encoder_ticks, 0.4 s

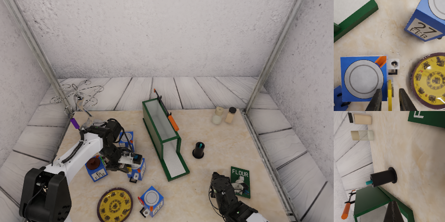R joints 32 53 10 9 33 110, 268 -244 88, 89 -9 -46, -45 7 -89, 0. L joints -16 101 81 -69 24 89, 294 152 119, -9 -40 -91, -97 26 -1, 23. Camera -75 5 863, 69 -4 -72, -4 -100 2
2411,2647,2165,2152,2422,3301,0,1866,3200,2972,1264,2321,3059,23

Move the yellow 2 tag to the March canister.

2411,2647,2164,2152,2423,3298,0,1866,3200,2972,1264,2321,3059,0
